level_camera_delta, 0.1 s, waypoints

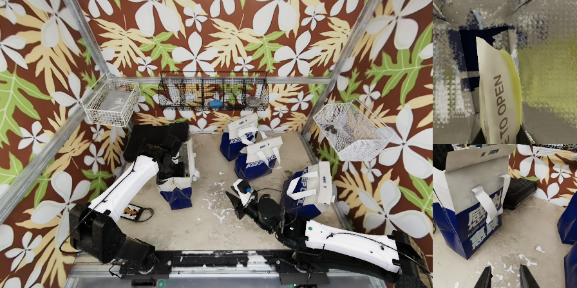R 53 611 296, -66 23 72, 74 -1 68, 27. L -175 663 393, 8 97 24, 99 -10 5, 22. Camera 839, 0 75 66, 100 1 0

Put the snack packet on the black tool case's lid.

R500500500500500501499 L510405493515496513497
